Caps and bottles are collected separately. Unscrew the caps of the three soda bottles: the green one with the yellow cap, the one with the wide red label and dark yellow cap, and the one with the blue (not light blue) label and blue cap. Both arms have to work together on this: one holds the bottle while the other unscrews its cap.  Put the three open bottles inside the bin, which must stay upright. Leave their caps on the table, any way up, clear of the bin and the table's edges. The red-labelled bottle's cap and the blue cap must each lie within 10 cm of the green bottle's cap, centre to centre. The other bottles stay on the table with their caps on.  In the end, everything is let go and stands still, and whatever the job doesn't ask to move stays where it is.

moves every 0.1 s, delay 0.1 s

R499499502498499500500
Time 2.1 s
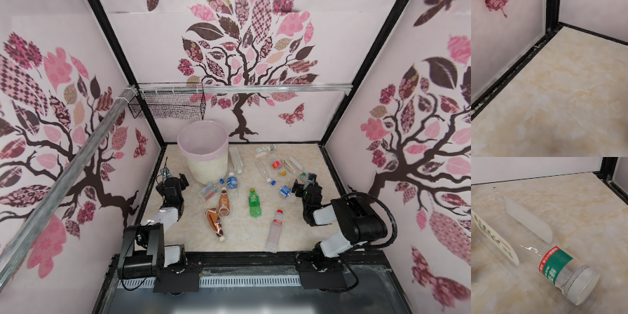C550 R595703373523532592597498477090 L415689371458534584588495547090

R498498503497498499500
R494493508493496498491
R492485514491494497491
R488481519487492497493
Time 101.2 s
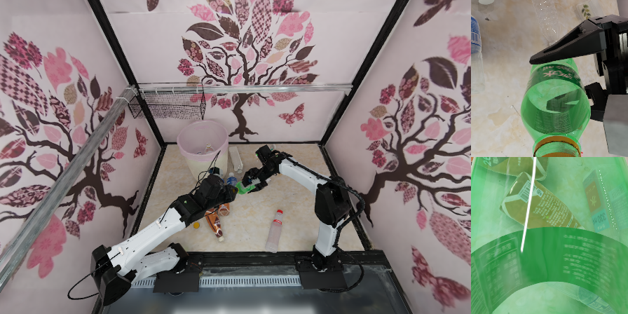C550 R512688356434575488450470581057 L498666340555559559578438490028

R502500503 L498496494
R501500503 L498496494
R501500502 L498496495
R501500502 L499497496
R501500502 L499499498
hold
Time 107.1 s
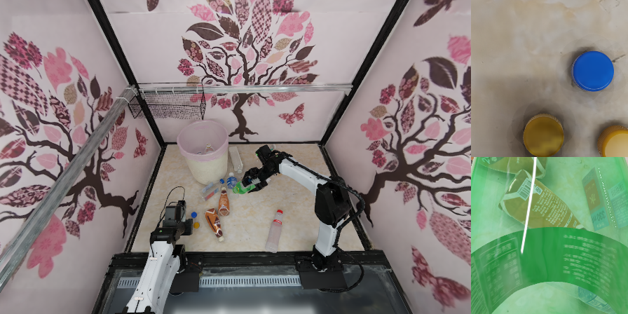C550 R512688357435575488450470581057 L439715321502588547600499498051

L529467503512519499500
L531463507514519498500
L532460510517518496500
L535456513518518495500
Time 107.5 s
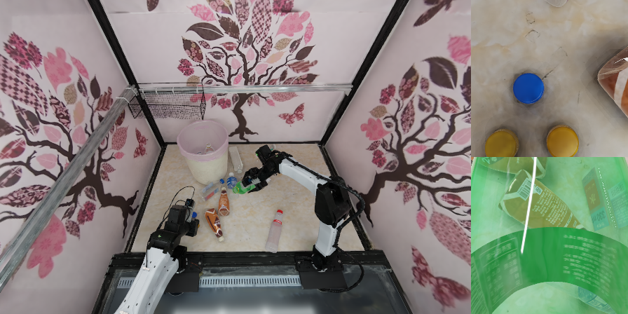C550 R512688357435575488450470581057 L449706322514582555597500476053

L537453516520518493500
L541447519522517491500
L544442521524516489500
L548437522525516487500
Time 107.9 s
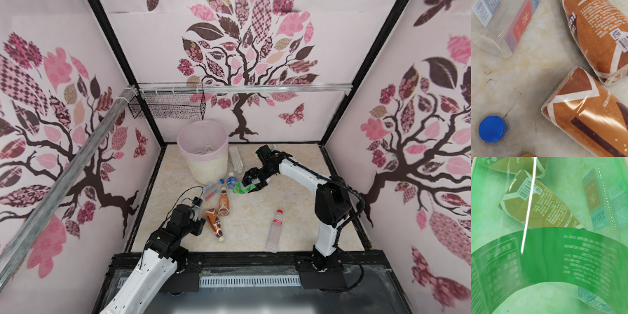C550 R512688357435575488450470581057 L460697324530573562590500456053

L549434524525514485500
L550431525525512482500
L553426524526512480500
L538438519521508483500
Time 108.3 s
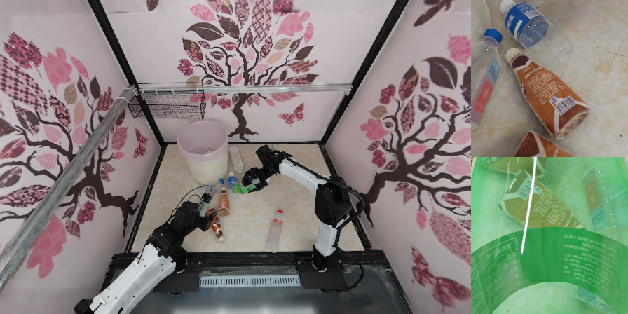C550 R512688357435575488450470581057 L474686328548558566580500440053

L540435519521507482500
L543432519521507480500
L546437519520508481500
L541443520517506483500
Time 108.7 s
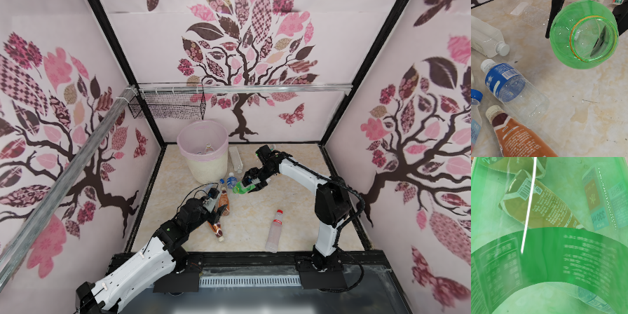C550 R512688357435575488450470581057 L486676333560543568575501434053

L531449518515503485500
L525455516512502487500
L520462513510501489500
L516468512508501490500
